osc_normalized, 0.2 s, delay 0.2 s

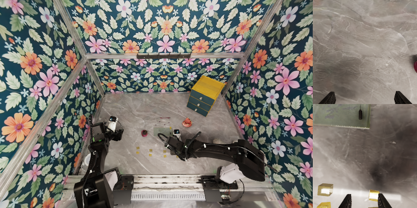R 193 -60 62, 44 7 -90, 8 -100 -5, 31. L 294 329 125, 73 -20 -66, -25 -97 1, 69. Camera -113 62 906, 63 0 -78, 0 -100 -1

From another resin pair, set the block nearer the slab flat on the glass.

[-0.023, -0.002, -0.011, 0.004, 0.006, -0.021, 0.31, 0.000, 0.000, 0.000, 0.000, 0.000, 0.000, -0.51]
